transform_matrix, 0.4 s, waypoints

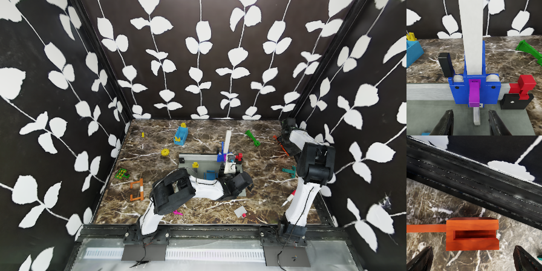R 456 -459 69, 25 -45 -86, -92 -38 -7, 85. L 310 -66 121, 95 1 -32, 1 -100 -2, 37. Camera -124 59 883, 63 0 -77, 1 -100 1
right matrix: 0.293 -0.923 0.248 0.456 -0.809 -0.378 -0.451 -0.459 0.510 -0.069 -0.858 0.069; gripper: 0.085
left matrix: 0.320 0.009 0.948 0.310 -0.017 -1.000 0.015 -0.066 0.947 -0.021 -0.319 0.121; gripper: 0.037

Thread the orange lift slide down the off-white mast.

right matrix: 0.307 -0.917 0.256 0.461 -0.809 -0.393 -0.438 -0.464 0.502 -0.073 -0.862 0.050
left matrix: 0.320 0.009 0.947 0.310 -0.018 -1.000 0.015 -0.065 0.947 -0.022 -0.320 0.121; gripper: 0.038
